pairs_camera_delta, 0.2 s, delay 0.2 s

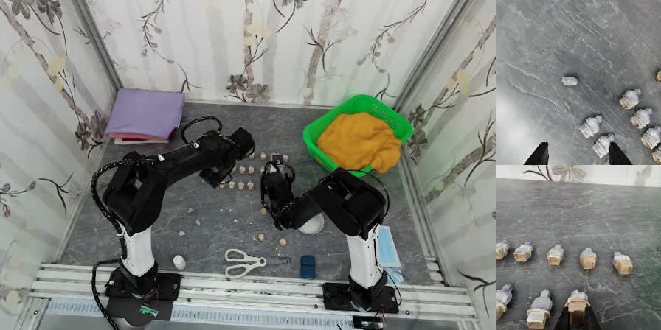R 89 23 1007, -4 -55 83, 100 -4 3, 13. L -111 33 927, -26 27 93, 58 -72 37, 43. Camera 877, 2 -56 -83

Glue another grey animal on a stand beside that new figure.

R: position x=+4 y=+3 z=+6 rotation rx=+0.3 ry=+0.1 rz=+1.1 grip=-6 | L: position x=-13 y=+0 z=+4 rotation rx=+1.7 ry=-5.5 rz=+3.2 grip=+1
